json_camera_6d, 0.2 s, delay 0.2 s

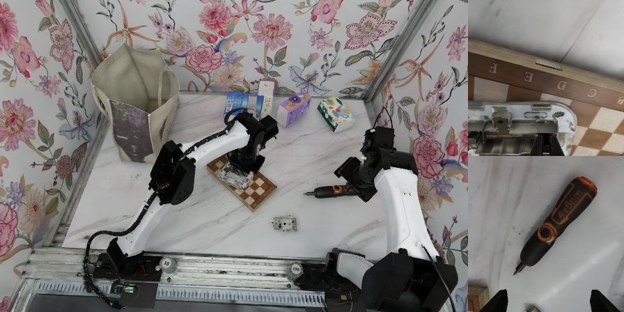R 346 81 792, 7 27 96, 68 70 -24, 68. L 41 56 922, -1 55 83, 87 41 -26, 7. Camera 859, 0 -55 -83
{"right": {"position": [0.346, 0.081, 0.792], "rotation": [0.734, -0.665, 0.133, 0.675, 0.696, -0.244], "gripper": 0.068}, "left": {"position": [0.041, 0.056, 0.922], "rotation": [0.486, -0.727, 0.486, 0.874, 0.409, -0.262], "gripper": 0.007}}

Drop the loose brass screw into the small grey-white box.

{"right": {"position": [0.345, 0.076, 0.792], "rotation": [0.668, -0.733, 0.132, 0.741, 0.638, -0.209], "gripper": 0.069}, "left": {"position": [0.042, 0.045, 0.909], "rotation": [0.487, -0.745, 0.456, 0.873, 0.403, -0.274], "gripper": 0.005}}
